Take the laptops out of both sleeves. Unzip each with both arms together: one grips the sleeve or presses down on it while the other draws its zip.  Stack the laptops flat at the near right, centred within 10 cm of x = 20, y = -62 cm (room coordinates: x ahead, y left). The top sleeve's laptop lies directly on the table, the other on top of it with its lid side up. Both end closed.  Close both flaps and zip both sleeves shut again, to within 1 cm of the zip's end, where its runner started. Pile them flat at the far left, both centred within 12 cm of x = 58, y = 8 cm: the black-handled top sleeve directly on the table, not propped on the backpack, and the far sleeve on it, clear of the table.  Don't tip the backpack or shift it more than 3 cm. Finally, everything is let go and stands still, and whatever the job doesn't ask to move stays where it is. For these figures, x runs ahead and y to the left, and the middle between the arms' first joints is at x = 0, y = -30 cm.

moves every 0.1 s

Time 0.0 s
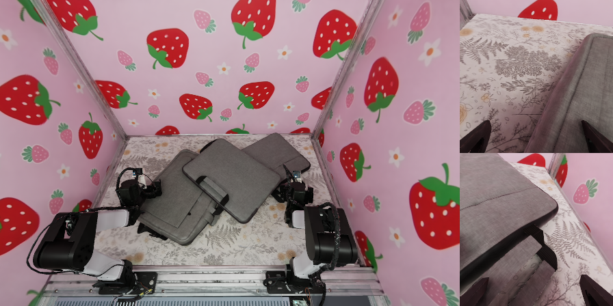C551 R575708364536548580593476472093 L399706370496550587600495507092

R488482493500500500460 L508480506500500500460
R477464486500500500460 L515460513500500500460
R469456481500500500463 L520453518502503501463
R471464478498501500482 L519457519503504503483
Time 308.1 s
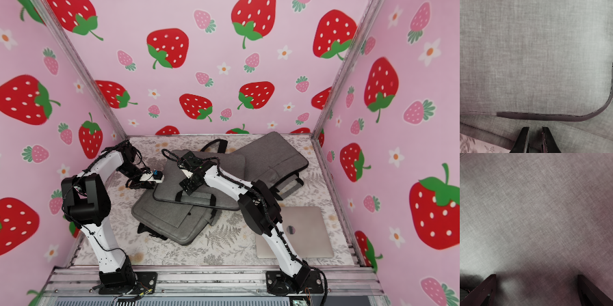C551 R451702366463587533568501573085 L406707361538592494491497400012

R505513493497499495500 L498500517505498499500
R504513492497499495500 L498500517505498499500
R505513492497499495500 L498500517505498499500
R505513493497499495500 L498500517505498499500
R505513493497499495500 L498500515504498499500
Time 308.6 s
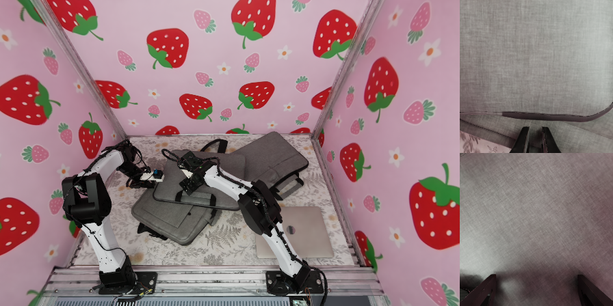C551 R451702366463587533568501573085 L406707362539592495491498400012

R505513492497499495500 L498500512504498500500
R505513493497499495500 L497500509503499500500
R505513492497499495500 L497500506503499501500
R505514492497499495500 L497500504
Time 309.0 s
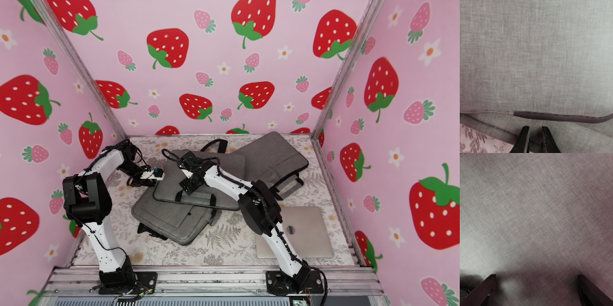C551 R451702366463587533568501573085 L406707365540592497493500400012

R505513493497499495500 L497500503
R505513493497499495500 L497500502
R505513492497499495500 L497500502
R505513492497499495500 L497500502
R505513493497499495500 L497500501
R505513493497499495500 L497500500
R505513493497499495500 L497500500
R505513493497499495500 L497500500
R505514492497499495500 L498500500
R505513493497499495500
R504514492497499495500
R505514492497499495500
R505513493497499495500
R505513493497499495500
R505513492497499495500
R505513492497499495500
R505514492497499495500
R505513493497499495500
R505513492497499495500 L499500499500502501514
R505513493497499495500 L500500499500504501500
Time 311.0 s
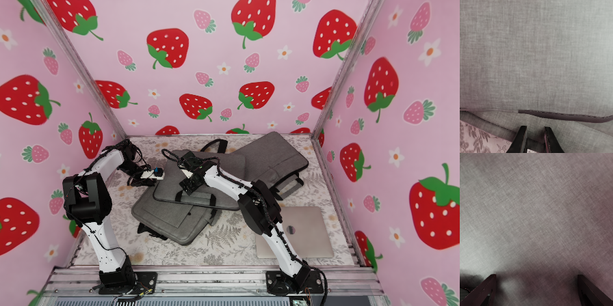C551 R451702366463587533568501573085 L406707366539592499493502400021

R505513492497499495500 L502500498499504501496
R505513492497499495500 L503501494497504501490
R505513492497499495500 L504501496497503501495
R505513493497499495500 L504502498497503501500
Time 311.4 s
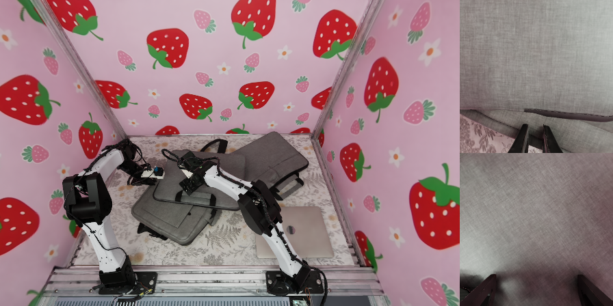C551 R451702366463587533568501573085 L406706367539592500492504400015

R505513493497499495500 L504503501497503501500
R505513493497499495500 L504504502496502500500
R505513492497499495500 L503506500495502500500
R505513492497499495500 L503510501495502500500
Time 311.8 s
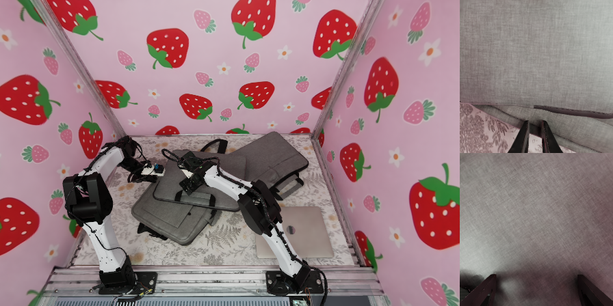C551 R451702366463587533568501573085 L406703370539592504491508401015

R505513492497499495500 L504513499493502500500
R505513492497499495500 L504516495491502500500
R505513492497499495500 L504517494491502500500
R505513492497499495500 L504516493490501500500
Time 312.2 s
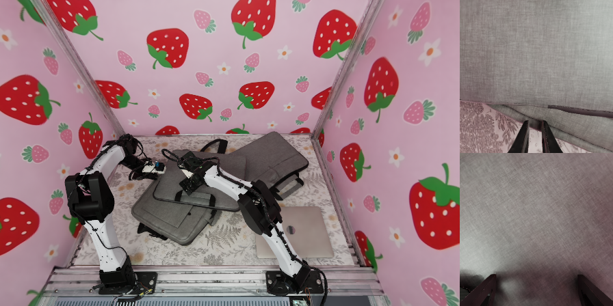C551 R451703366463587533568501573085 L407703373538592506490510401015

R505513492497499495500 L503516492490501500500
R505513492497499495500 L503516489490501500500
R505513492497499495500 L502517485489501499500
R505513492497499495500 L502516484489501499500
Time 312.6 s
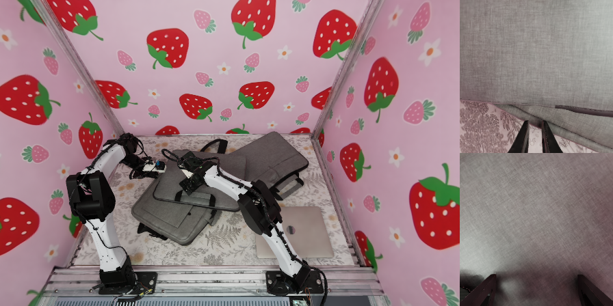C551 R451703366463587533568501573085 L407703375538592506490511401015

R505513492497499495500 L503517484488501499500
R505513492497499495500 L502517484489501500500
R505513492497499495500 L502514486490501500500
R505513492497499495500 L501508490494501500500
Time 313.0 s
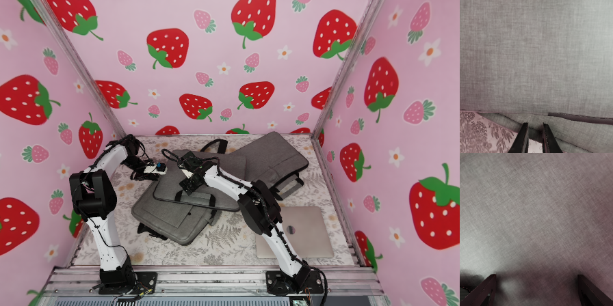C551 R451703366463587533568501573085 L407706373539592500490505401015

R505513492497499495500 L501503493496501500500
R505513492497499495500 L501502493496500500500
R505513492497499495500 L500502494497500500500
R505513492497499495500 L500502495
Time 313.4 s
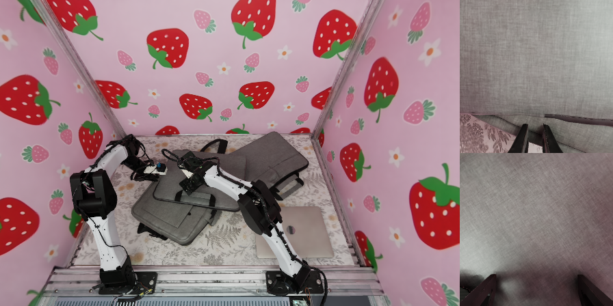C551 R451703366463587533568501573085 L408707372539592499490503401015

R505513492497499495500 L500501496
R505513492497499495500 L500501497
R505513492497499495500 L500501498
R505513492497499495500 L500502498
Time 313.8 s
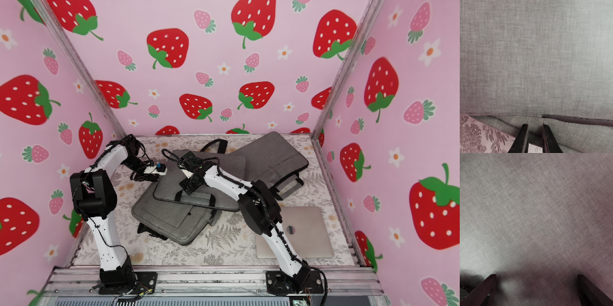C551 R451703366463587533568501573085 L408707371539592498490502401015

R505513492497499495500
R505513492497499495500
R505513492497499495500
R505513492497499495500
R505513492497499495500
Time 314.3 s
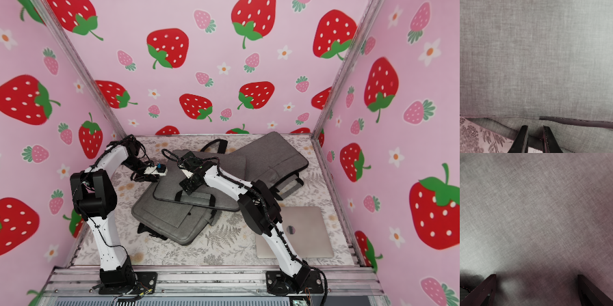C551 R451703366463587533568501573085 L408707371539592497490501401015

R505513492497499495500
R505513492497499495500
R505513492497499495500 L499499502
R505513492497499495500 L496497501501502500527
R505513492497499495500 L494495500501504500527
R505513492497499495500 L494495496501503500515
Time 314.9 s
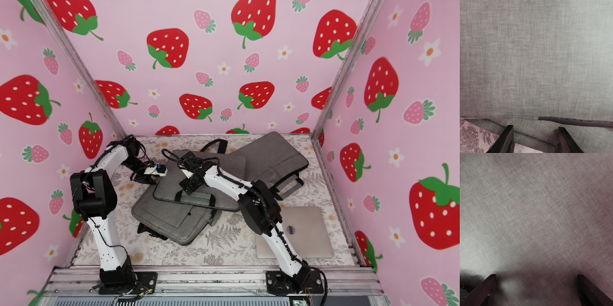C551 R451703366463587533568501573085 L408707371540592497489501401041

R505513492497499495500 L495496492
R505513492497499495500 L496497490
R505513492497499495500 L495495491
R505513492497499495500 L496492497503501500500
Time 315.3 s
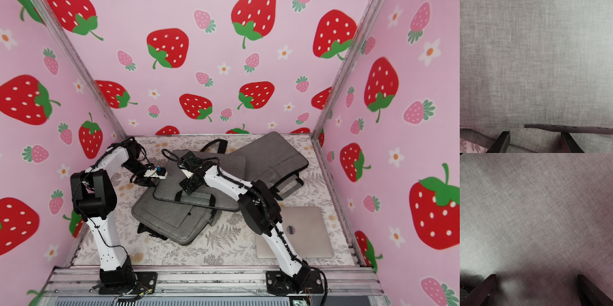C551 R451703366463587533568501573085 L408709368540591493487499401041

R505513492497499495500 L498494498503500500500
R505513492497499495500 L498495499503500500500
R505513492497499495500 L499495499
R505513492497499495500 L500496499
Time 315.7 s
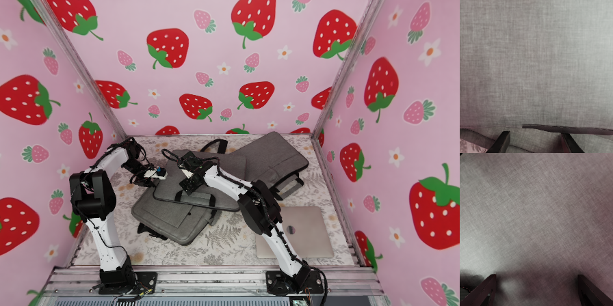C551 R451703366463587533568501573085 L408709367540592495487500401041

R505512492497499495500 L500496499
R505513492497499495500 L499496499
R505513492497499495500 L498496499
R505513492497499495500 L498496499
R505513492497499495500 L498496499
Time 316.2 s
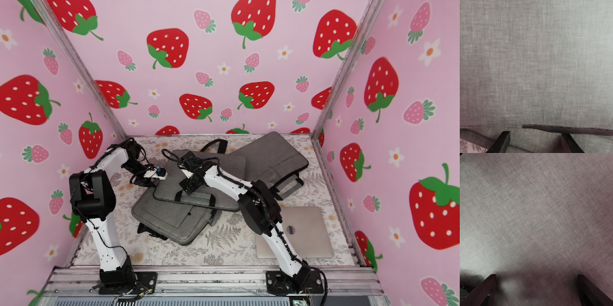C551 R451703366463587533568501573085 L408709367540592495487500401041

R505513492497499495500 L498496499
R505513492497499495500 L499496499
R505513492497499495500 L499496499
R505513492497499495500 L500497500
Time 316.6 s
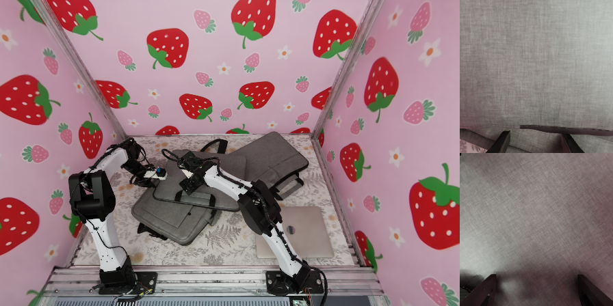C551 R451703366463587533568501573085 L408709367540592495487501401041

R505513492497499495500 L500497501
R505513492497499495500 L500497501
R505513492497499495500 L500497501
R505513492497499495500 L500497501
R505513492497499495500 L500497501
R505513492497499495500 L500497501
R505513492497499495500 L500497501
R505513492497499495500 L500498501
R505513492497499495500 L500498501
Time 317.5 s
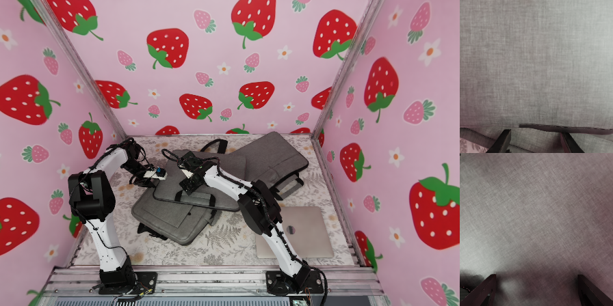C551 R451703366463587533568501573085 L408708367540592495486501401041

R505513492497499495500
R505513492497499495500
R505513492497499495500
R505513492497499495500
R505513492497499495500
R505513492497499495500
R505513492497499495500
R505513492497499495500
R505513492497499495500 L500500502501500500467
R505513492497499495500 L500500502501500500467
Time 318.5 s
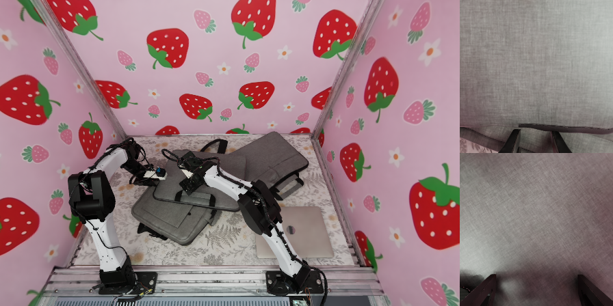C551 R451703366463587533568501573085 L408708367540592495486500401017

R505512492497499495500 L500500502501500500483
R505513492497499495500
R505513492497499495500
R505512492497499495500
R505513492497499495500
R505513492497499495500
R505513492497499495500
R505512492497499495500
R505513492497499495500
R505513492497499495500
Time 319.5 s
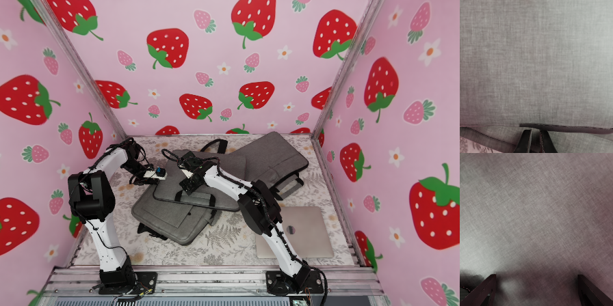C551 R451703366463587533568501573085 L408708367540592495486501401008

R505513492497499495500
R505513492497499495500
R505513492497499495500
R505513492497499495500
R505513492497499495500
R505513492497499495500
R505512492497499495500
R505513492497499495500 L496495500
R505513492497499495500 L491490500
R505513492497499495500 L488485496
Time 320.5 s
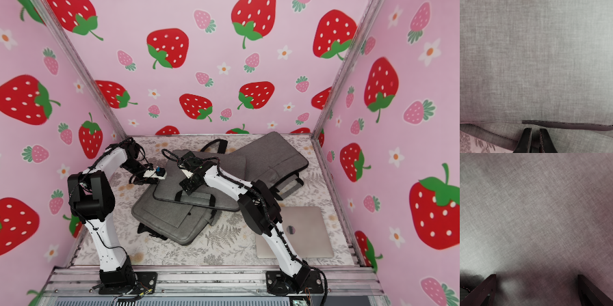C551 R451703366463587533568501573085 L407707367540592497487502401008

R505512492497499495500 L486481490
R505513492497499495500 L490485489
R505513492497499495500 L495490491
R505513492497499495500 L498497494497501501500
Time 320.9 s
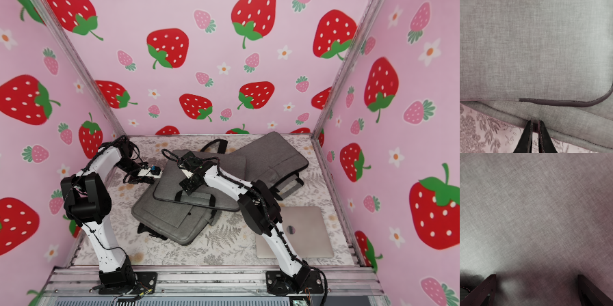C551 R451703366463587533568501573085 L405703366540592498487503401008

R505513492497499495500 L499500496497501501500
R505513492497499495500 L499500497
R505513492497499495500 L499501497
R505513492497499495500 L499502497
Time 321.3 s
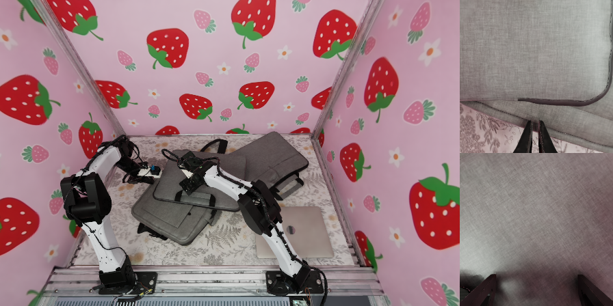C551 R451703366463587533568501573085 L405702365540592497487503401008

R505513492497499495500 L499503498
R505513492497499495500 L498503499
R505513492497499495500 L498504499
R505513492497499495500 L499504499
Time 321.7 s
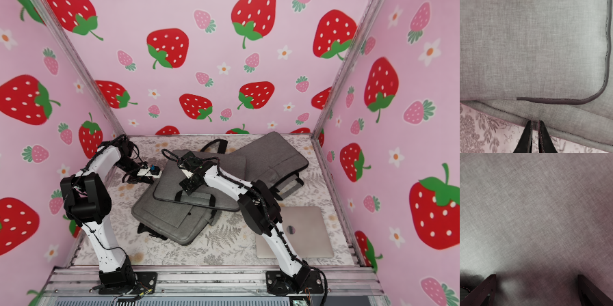C551 R451703366463587533568501573085 L404701365539592496486502401008

R505513492497499495500 L499505499
R505513492497499495500 L500504499
R505513492497499495500 L500504500
R505512492497499495500 L500504500
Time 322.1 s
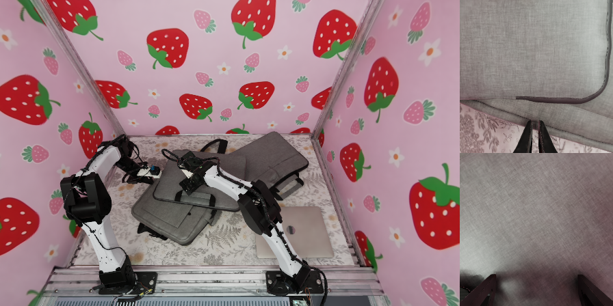C551 R451703366463587533568501573085 L404702365539592496486502401008

R505513492497499495500 L500503500
R505512492497499495500 L500503491500500500540
R505513492497499495500 L499502484500500500540
R505513492497499495500 L498501482501500500521
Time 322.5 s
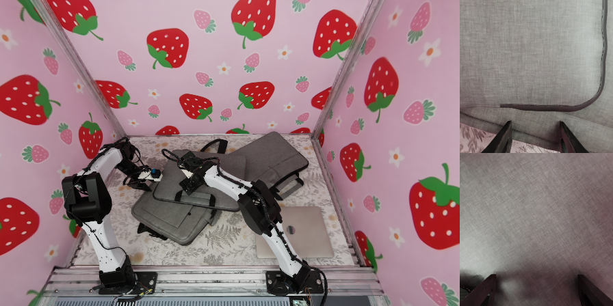C551 R451703366463587533568501573085 L405706361540591491486496401047

R505513492497499495500 L498495490504500500500
R505513492497499495500 L499493498507499501500
R505513492497499495500 L501496502507499501500
R505512492497499495500 L502499502506499501500
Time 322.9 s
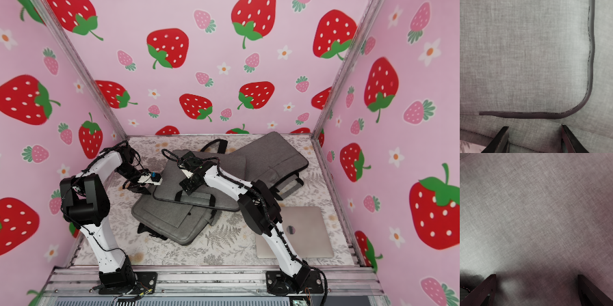C551 R451703366463587533568501573085 L405707358540591491485497401047

R505512492497499495500 L503500504506499500500
R505513492497499495500 L502498504505499500500
R505513492497499495500 L503497504505499500500
R505513492497499495500 L505499504505499500500
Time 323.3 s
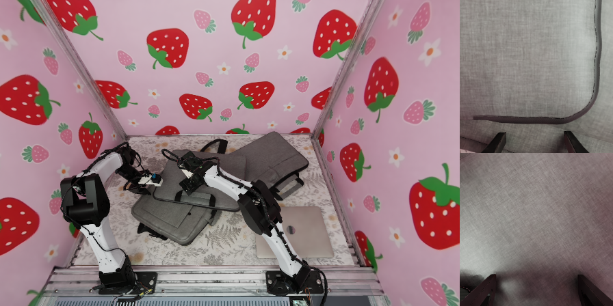C551 R451703366463587533568501573085 L405709358539592492485497401047

R505513492497499495500 L505499503505499500500
R505513492497499495500 L504498504504499500500
R505513492497499495500 L504498504504499500500
R505513492497499495500 L504498504503499500500
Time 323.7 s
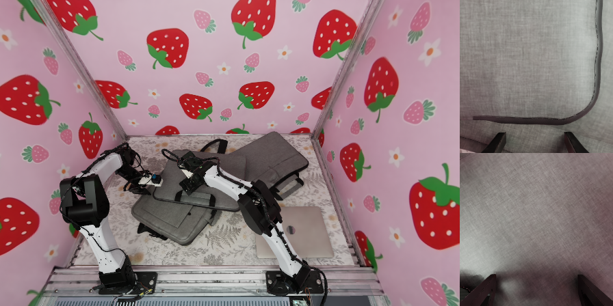C551 R451703366463587533568501573085 L405709358539592493485498401047

R505513492497499495500 L504498503503499500500
R505513492497499495500 L504498503503499500500
R505513492497499495500 L504498503503499500500
R505513492497499495500 L503498503
R505513492497499495500 L502498501
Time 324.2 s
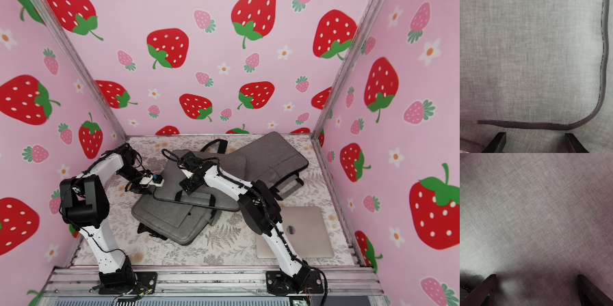C551 R451703366463587533568501573085 L406709359539592495486500401047

R505513492497499495500 L500498501
R505512492497499495500 L500498500
R505513492497499495500 L500498500
R505513492497499495500 L500498500
R505513492497499495500 L500498500
R505513492497499495500
R505513492497499495500
R505513492497499495500
R505513492497499495500
R505513492497499495500
R505513492497499495500
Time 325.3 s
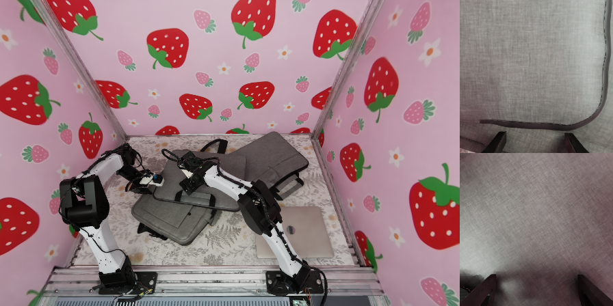C551 R451703366463587533568501573085 L406709359539592496486501401047

R505513492497499495500 L500499499500500500462
R505513492497499495500 L500499499500500500462
R505513492497499495500 L500500499500500500480
R505512492497499495500
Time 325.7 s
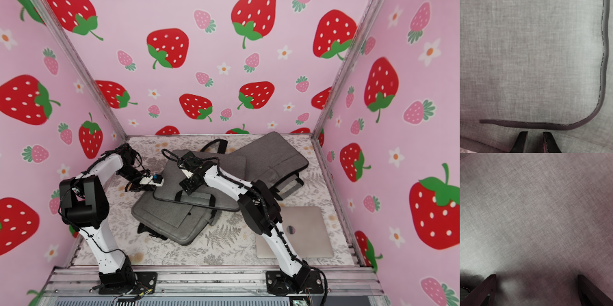C551 R451703366463587533568501573085 L406708359539592496486501401013

R505513492497499495500
R505513492497499495500
R505512492497499495500 L500500500500500500506
R505513492497499495500
R505513492497499495500
R505513492497499495500
R505512492497499495500
R505513492497499495500
R505513492497499495500
R505513492497499495500
R505513492497499495500
R505512492497499495500
R505513492497499495500
R505513492497499495500
R505513492497499495500
R505512492497499495500 L501500504
R505512492497499495500 L502500508
R505513492497499495500 L502500514
R505513492497499495500 L503500519
R506513492497499495500 L504500524
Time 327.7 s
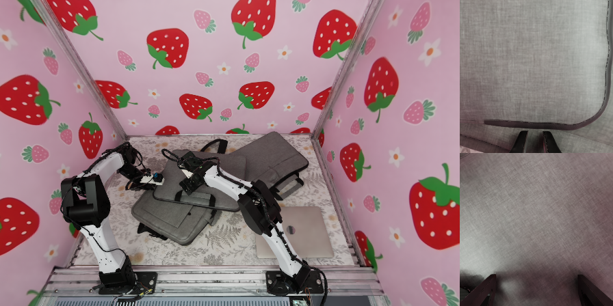C551 R451703366463587533568501573085 L406708360539592495486500401013

R506513492497499495500 L505501525
R505513492497499495500 L505501526
R506513492497499495500 L505501524
R506513492497499495500 L505501521
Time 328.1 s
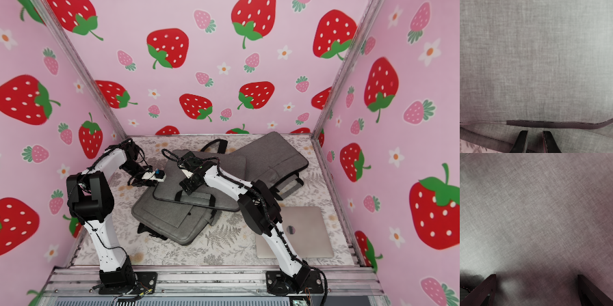C551 R451703366463587533568501573085 L407708365538592494485500401013

R505513492497499495500 L505501519
R505513492497499495500 L505501520
R506513492497499495500 L505501520
R506513492497499495500 L506501520
